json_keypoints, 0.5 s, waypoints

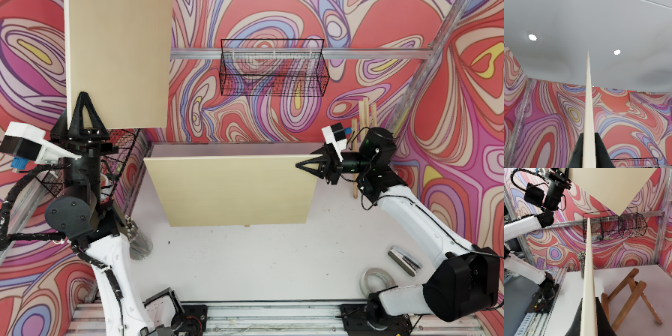R 289 -62 386, -2 100 2, 99 2 -12, 9. L 232 354 626, 63 -13 77, -24 -97 3, 8. Camera -130 62 879, 64 0 -77, -1 -100 -1
{"right": {"points": [291.7, -182.2, 384.3, 274.8, -62.6, 388.1, 303.2, -61.9, 384.7]}, "left": {"points": [156.2, 369.0, 534.2, 228.2, 340.2, 626.7, 234.8, 367.2, 625.9]}}

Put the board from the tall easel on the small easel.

{"right": {"points": [333.1, -149.6, 369.8, 332.4, -29.2, 372.2, 351.6, -30.6, 366.9]}, "left": {"points": [156.1, 368.9, 534.3, 229.1, 344.0, 626.7, 233.8, 363.4, 626.0]}}
